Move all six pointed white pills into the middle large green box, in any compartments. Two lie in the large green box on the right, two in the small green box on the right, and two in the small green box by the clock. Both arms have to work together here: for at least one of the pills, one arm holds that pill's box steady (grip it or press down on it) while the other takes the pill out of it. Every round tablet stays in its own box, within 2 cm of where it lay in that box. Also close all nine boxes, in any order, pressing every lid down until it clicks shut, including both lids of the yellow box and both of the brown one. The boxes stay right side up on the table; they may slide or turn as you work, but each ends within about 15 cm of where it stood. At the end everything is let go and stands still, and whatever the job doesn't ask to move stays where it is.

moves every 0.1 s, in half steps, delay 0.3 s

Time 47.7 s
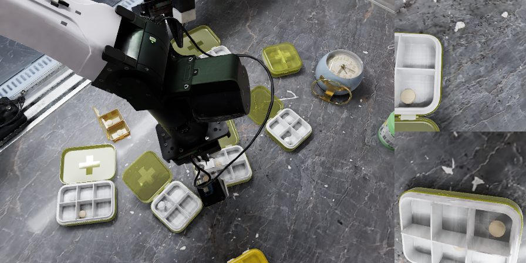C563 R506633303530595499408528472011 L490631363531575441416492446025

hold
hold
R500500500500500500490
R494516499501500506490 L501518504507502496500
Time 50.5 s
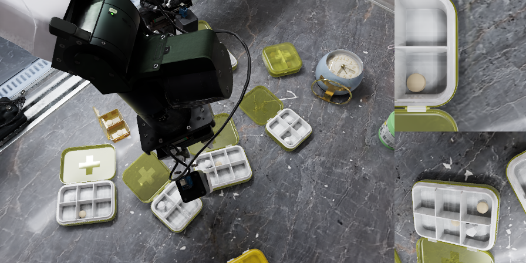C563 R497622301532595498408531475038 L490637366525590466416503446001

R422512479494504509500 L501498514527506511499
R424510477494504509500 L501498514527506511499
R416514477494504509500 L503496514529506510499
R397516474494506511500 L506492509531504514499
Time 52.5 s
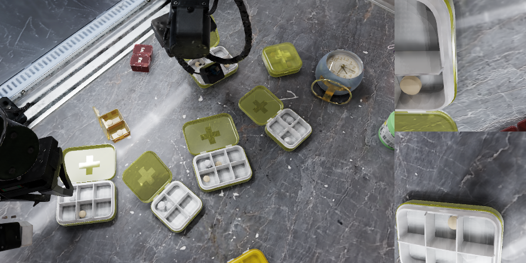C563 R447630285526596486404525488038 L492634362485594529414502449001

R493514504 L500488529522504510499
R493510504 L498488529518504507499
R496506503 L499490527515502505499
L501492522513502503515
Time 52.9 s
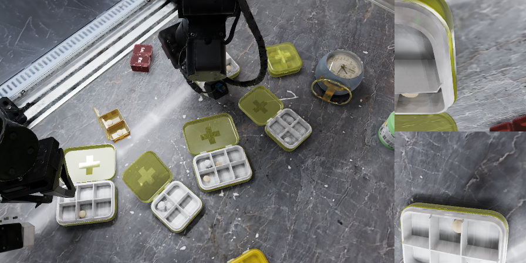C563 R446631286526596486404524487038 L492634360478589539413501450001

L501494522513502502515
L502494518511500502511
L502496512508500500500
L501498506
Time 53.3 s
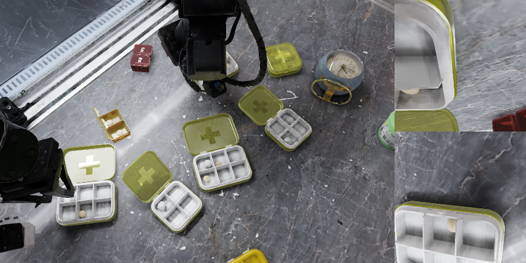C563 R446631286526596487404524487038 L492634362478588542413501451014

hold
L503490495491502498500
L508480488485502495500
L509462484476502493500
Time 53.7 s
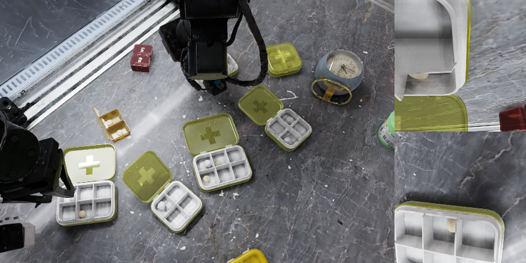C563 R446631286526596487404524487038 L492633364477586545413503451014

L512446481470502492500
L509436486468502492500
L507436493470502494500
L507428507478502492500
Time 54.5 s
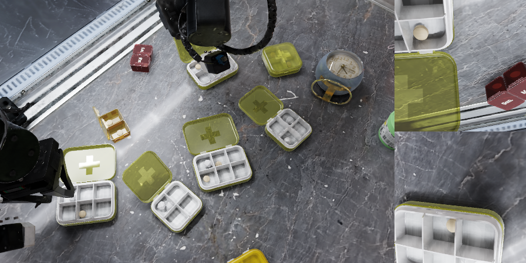C563 R446631286526596487404524487038 L493619362479593530413496451014

L514450520456498466492
L517464521452494463492
L520484516451492461500
L520494506447490460500
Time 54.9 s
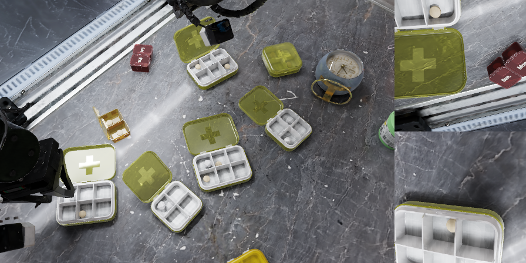C563 R446631286526596487404524487038 L494608365487598518412497453010

L520498500445488460500
L522498498441488461500
L523498491439486461500
L520500490437486464500
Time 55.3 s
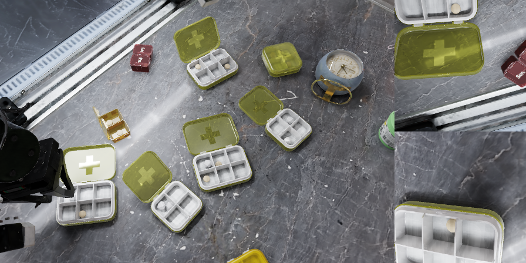C563 R446631286526596487404524487038 L494605373504600499411503454004

L513518483439484472500
L508536480441484480500
L507556476452484487500
L504558471464486495500
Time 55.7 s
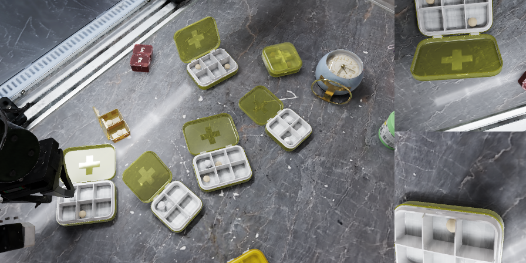C563 R446631286526596487404524487038 L495607379520595478412508454004

L503552465471488500500
L498540462474490501500
L497524464474492503500
L497518466476494503500
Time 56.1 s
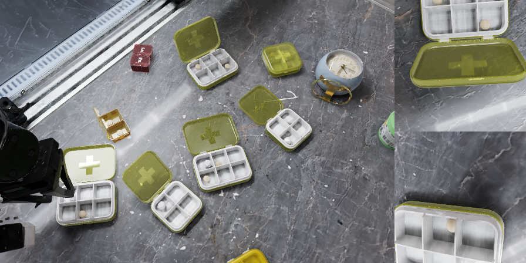C563 R446631286526596487404524487038 L496619382526592470413508451004

L498516470478494501500
L501518475482494500500
L501514475482494500500
L501510475482494500500
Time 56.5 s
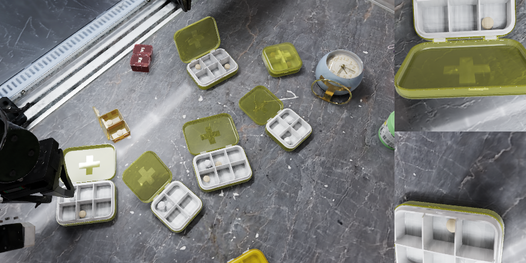C563 R446631286526596487404524487038 L496624381525591469413507450004

L501510475482496500500
L501510477484496499500
L501510477484496499500
L501506477484496499500
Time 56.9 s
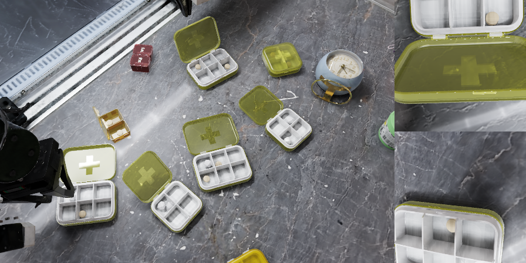C563 R446631286526596487404524487038 L496628382526592469414507450004

L501502475484496499500
L499496476482496500500
L499494476482496500500
L501494477484496499500
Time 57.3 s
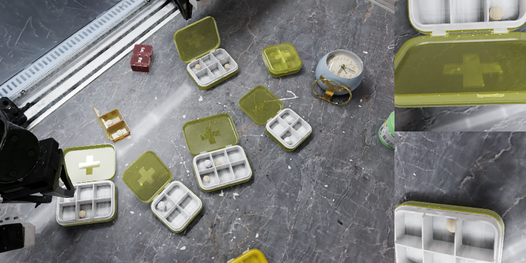C563 R446631286526596487404524487038 L496630382526592469414507450004

L501496477484496499500
L502496479485496499500
L499496484487498498500
L500494488492498500500
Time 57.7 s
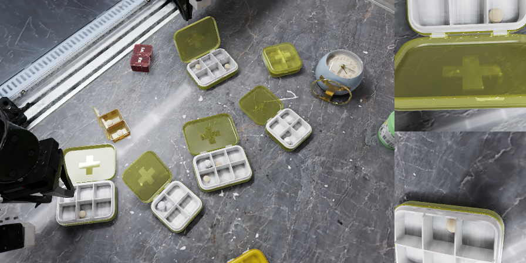C563 R446631286526596487404524487038 L497630381526591468414507449004

L498496492
hold
hold
hold
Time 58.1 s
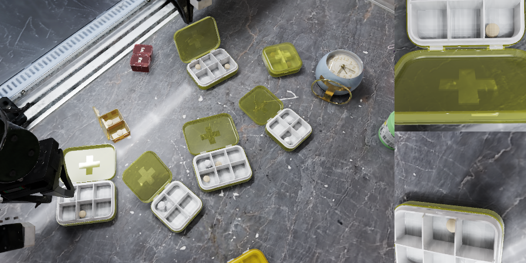C563 R446631286526596487404524487038 L497629379528589464415505448004

hold
R493518504506500509500 L502518489
R486536509512500518500 L503536475502498500500
R480548512515498523500 L506530470
R480546512515500523500 L506516470
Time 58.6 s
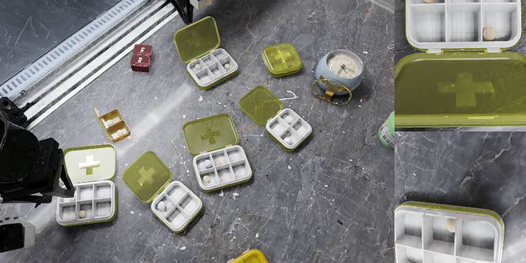C563 R446632286525596487404523487038 L497629379527589463415504448004

R482536512512500518500 L508482462496504503500
R484530509511500516500 L512462457495506505500
R491514506506500509500 L512450451497508505500
R496504503 L510448449499510504500
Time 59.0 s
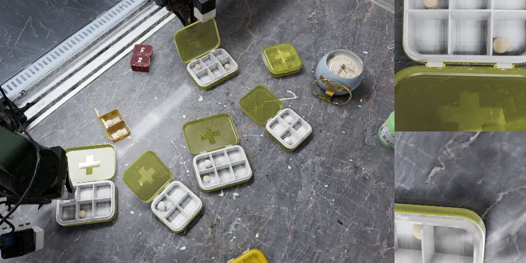C563 R442640288512599495401511489038 L500633376531589466417507445004

L513468452503512504500
L517486456507512503500
R512496500501498494500 L523502444505510503500
R522496499502498489500 L526506427501512504500
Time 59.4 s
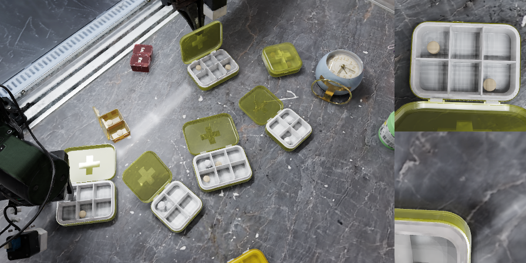C563 R441642289508600497401507489038 L504626368531588463418505443004

R522496499502498489500 L527518415497512505500
R518496498502498491500 L526526409493512506500
R512498500501498494500 L512518428491512506500
R504508501502498500500 L502522440489512504500
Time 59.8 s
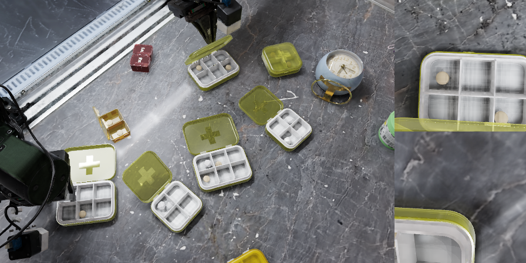C563 R443642289510599498401510489038 L510629362532590469418509443004

R498518502505498505500 L496530452489512504500
R497516505505498505500 L495530466493510506500
R497512505505500505500 L494524481497508507500
R495512505 L492492491499506506500
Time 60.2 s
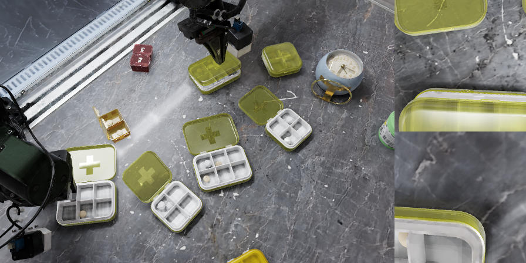C563 R443643289511599499401510489038 L513634354531589466417508445004

R495512503 L493472497501506506500
R495512505503500504487 L492456500501506506500
R495512505503500504487 L493442495499506506500
R491512504503500505492 L510452480504502509495
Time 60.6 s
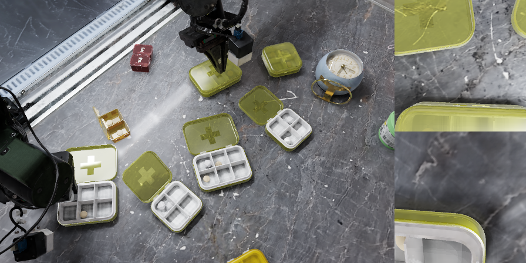C563 R444643289510599499401510489038 L513635352531588465417507445004

R487512505504500507500 L528470468511500512495
R487512505504500507500 L546488456515496513509
R487512505504500507500 L549500451517496515509
R487512505504500507500 L540502457515498513508
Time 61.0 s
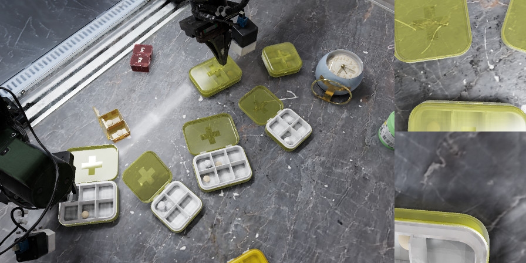C563 R445643289512599499401512489027 L516626349530588464418505443000

R494500501498500502505 L541498451513498514500
R500488498495500495505 L542496448511498512500
R503480495494500491500 L542496448509498513500
R510462490489500484500 L539498453508498511500
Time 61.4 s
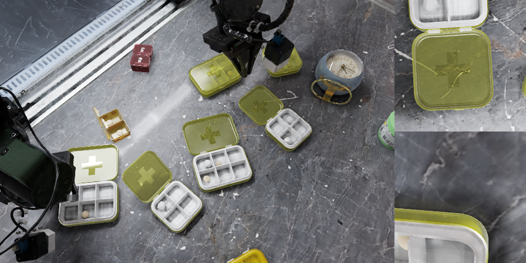C563 R445643289512599499401512489027 L526626341529592472422506438007

R516452487485500479500 L534498458508500511500
R513462491489500484500 L518500470506502509500
R511462492489500484500 L505504487506504509500
R509466492489500486500 L494506499504506509500
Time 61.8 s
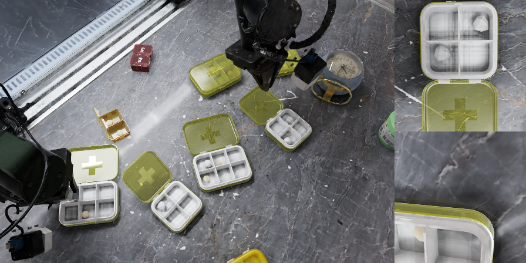C563 R446638288519598495403519488030 L535625332528593476425506435007

R508464490489500484500 L491504498504506507500
R499474494490502500478 L495504495501504506500
R489488498491504518478 L495504495501504506500
R496492501492508528489 L497502495501504506500
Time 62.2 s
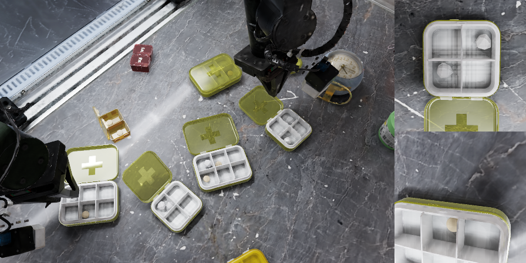C563 R449632286529595490405527487030 L536625331527594478425506434007

R507484496490508529500 L497502496
R509482492490510520500
R502490491491510514500
R499498494494510509500
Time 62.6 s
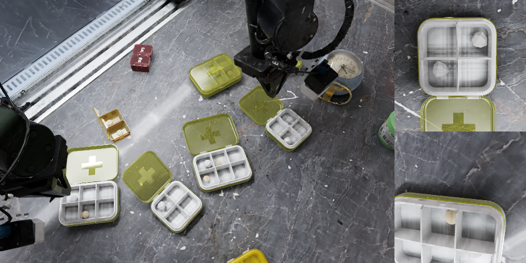C563 R448632288518598488402516486008 L535625331525594478424505436007

R503504495493506507500
R507502494495506505500
R509496492494504501500
R511490492494504499500
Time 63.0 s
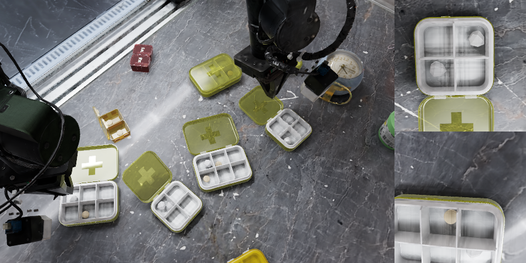C563 R448632288511598486401509489008 L535625331524595478423505436007

R513488491493502497500
R513488491493502497500
R512488489493502497500
R509490492
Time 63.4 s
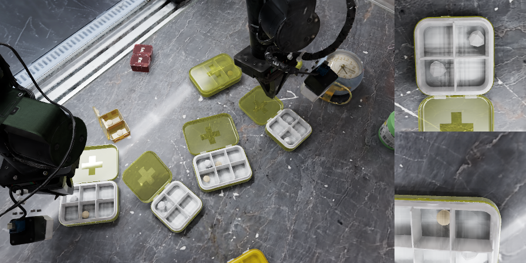C563 R448633288509599486401507490008 L535625331524595478423505436007

R505494495
R502496498
hold
hold
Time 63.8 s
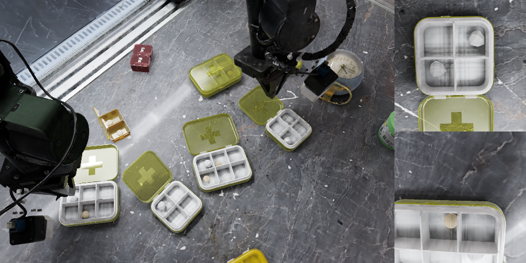C563 R449632287509598483401508490008 L535625331524595478423505436007

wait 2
R500518502505498505500 L523502485503500505500
R501536504508498511500 L547504470507500513500
R495550507510498518500 L563516460507500513500
R489550508512500520500 L558526466505502513500
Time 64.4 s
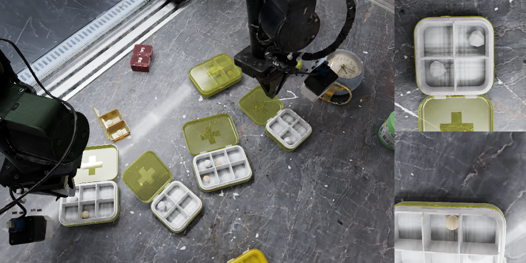C563 R449632287509598483401507490008 L536626330524595479423505436007

R489538508509500516500 L526524487506506511500
R491530508509498513500 L501514496504508507500
R495516505505498505500 L488500500501506506500
R499506504 L489496498
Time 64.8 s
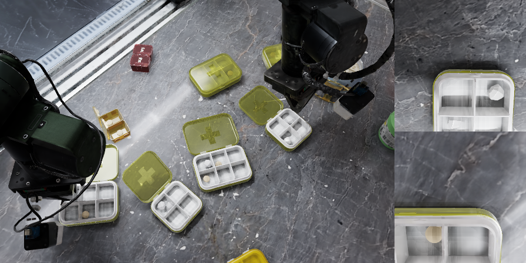C563 R447640288497599487401496490008 L548629324520596482425503434007

R499502504 L489496498
R499502504 L491494498
R499502504 L493494497
R499502504 L495494497
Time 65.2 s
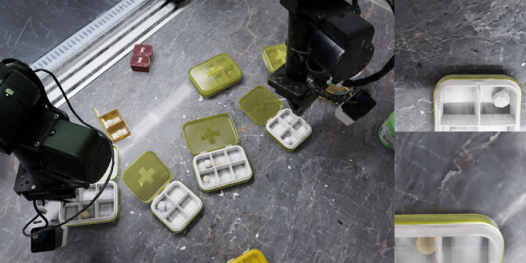C563 R447641288496599488401495490008 L547630324518597482424502435007

R504500499502500498507 L498494498
R511500494497500495507 L500496498
R509500494
R507500494
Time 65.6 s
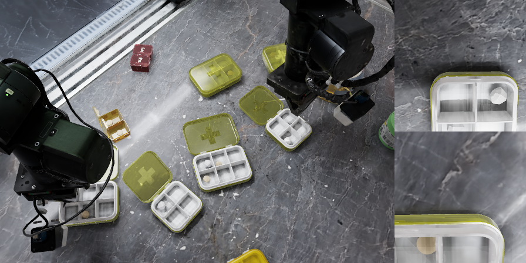C563 R447641288496599488401495490011 L547630324517597482424501435007

R500508498500500502500
R494514499501500506500
R486526503504500511500
R483534506507500515500
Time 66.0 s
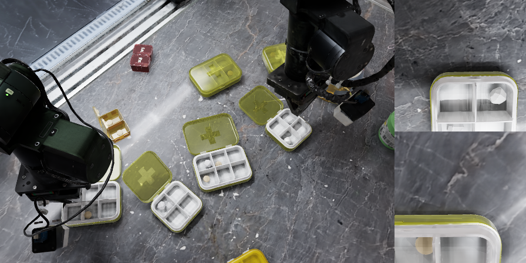C563 R448642287497599487401496490014 L547630324517597482424501435007

R487528505504500511500
R487524505504500509500
R487522505504500507500
R487522505504500507500
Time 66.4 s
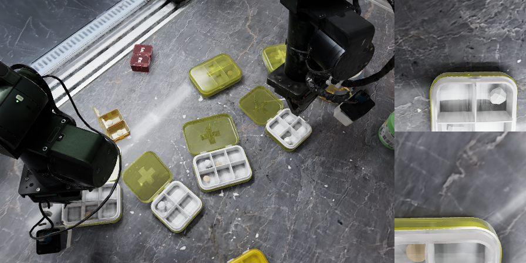C563 R447643288493599489401492490014 L547630324517597482424501435007

R486522503503500505493
R486522503503500505493
R485522505503500505495
R487522507503500505495
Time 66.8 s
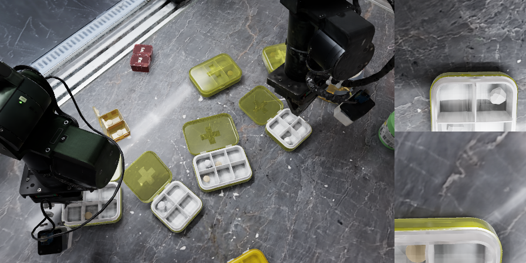C563 R447643288493599489401491490012 L547630324517597482424501435007

R487522507503500505495
R498502500499500496490
R507480496495500485490
R506460499494500479490
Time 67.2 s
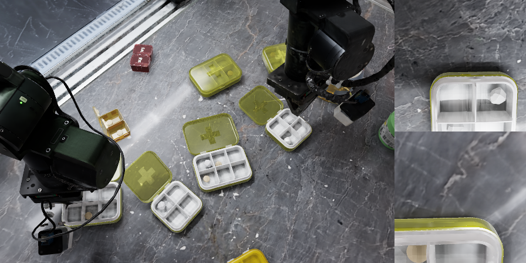C563 R447643288493599489401491490012 L547630324517597482424501435007

R503442504495500476490
R505432503492500473490
R505436503493500475490
R514440509499496486490
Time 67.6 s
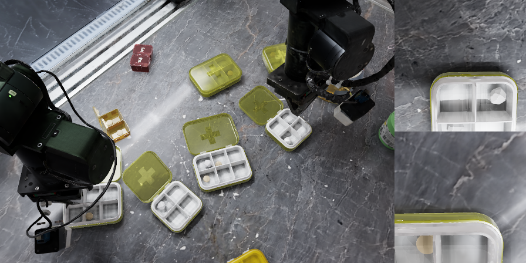C563 R450638287503599485401501490012 L547630324517597482424501435007

R523442514505494497490
R553456518509492502490
R570472522511492502490
R572490524511492504490
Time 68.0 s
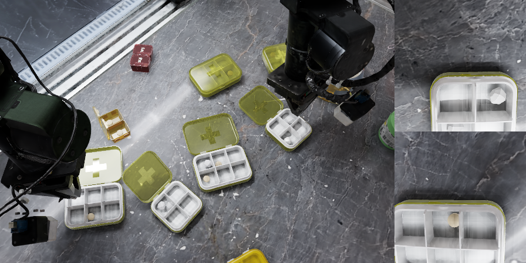C563 R454627286513598482401511488012 L547630324517597482424501435007

R572496524511494504490
R580492522511494502490
R574492522511494502490
R574492522511494502490
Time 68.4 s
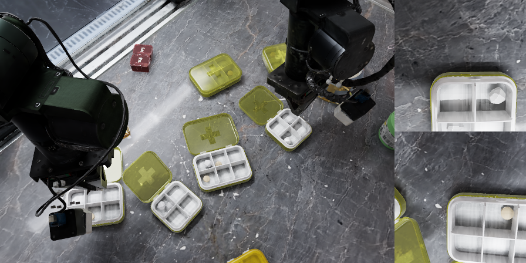C563 R466626289511598486402509484012 L547630324517597482424501435007

R574494524511494504490
R568494523509494504490
R570494524509492504490
R570494522511492504490
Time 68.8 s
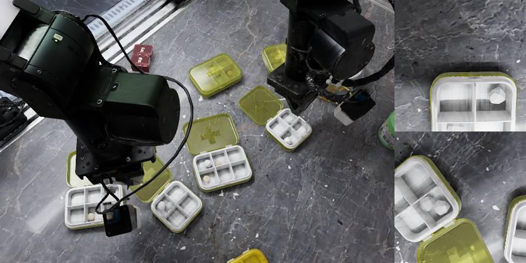C563 R480625291511599490402509480012 L547630324517597482424501435007

R568494523511492504490
R568500521509492504490
R557506521509492502490
R551508520509494502490
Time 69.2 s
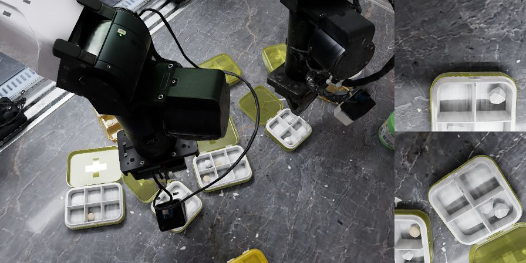C563 R494625293512599493403510477012 L547630324517597482424501435007

R540508516507494503490
R529502514507496503490
R517508513505496503490
R507514513505496503490
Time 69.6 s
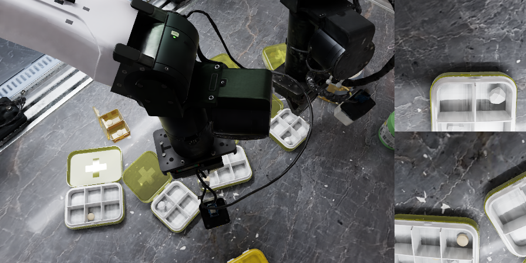C563 R505627294512599496404511475012 L547630324517597482424501435007

R500520512
R502520512
R502522510
R504524509
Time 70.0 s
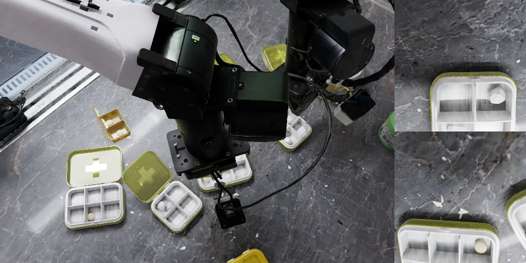C563 R507628295512599496404510474012 L547630324517597482424501435007

R504524509
R502522510
R498518511
R496514511
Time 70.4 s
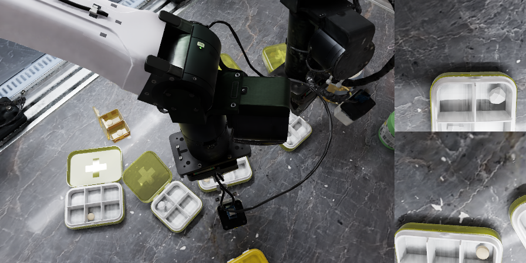C563 R508631295512599497404510474012 L547630324517597482424501435007

R494512511
R494512511
R492512512
R494510509
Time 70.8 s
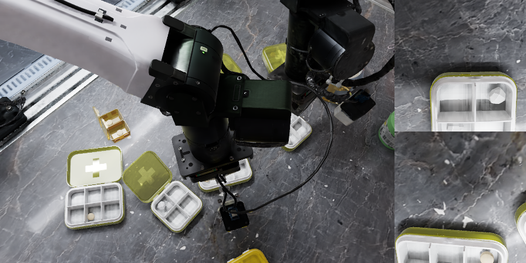C563 R509631295512599496404511474012 L547630324517597482424501435007

R495506505
hold
hold
hold
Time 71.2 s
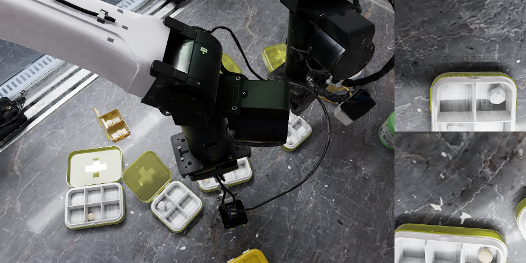C563 R508633296511599498404510473012 L547630324517597482424501435007

hold
R496518499499500506490 L496518503504500501500
R494536499500500510490 L495534505507502505500
R490548500501500514490 L494550509511500506500
R490548500501500514490 L494564511516500507500
R492532500500500510490 L493570514518500509500
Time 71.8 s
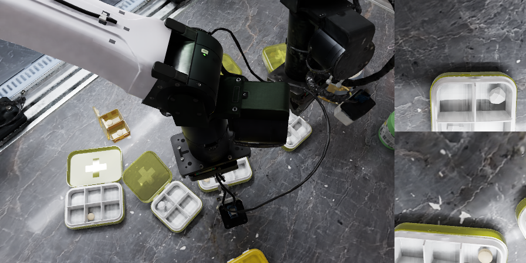C563 R507635296509600499404508473012 L547630324517597482424501435007

R496522499499500506490 L493566516516500507500
R496518499 L494546511511500506500
R498516498 L496532509509500504500
R498514498499500504514 L496530509509500504500
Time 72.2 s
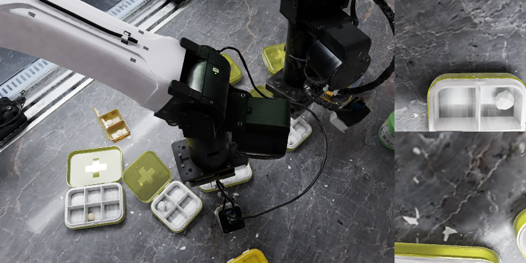C563 R506640296504600499404504473012 L546635325515598486424502435007

R498516498499500504506 L496530509509500502500
R498516498 L496530509509500502500
R500516500 L496532509509500504500
R498516498 L498528509507500503500
